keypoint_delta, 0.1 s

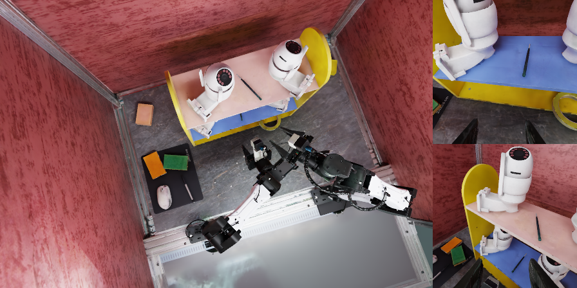R 188 832 149, -78 18 60, 60 -10 80, 45. L 129 1107 162, -45 44 78, 89 9 45, 44. Camera 1328, 0 99 15, 100 0 0

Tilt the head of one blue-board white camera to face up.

R518525478463447422482417502 L452513509472448512474462491
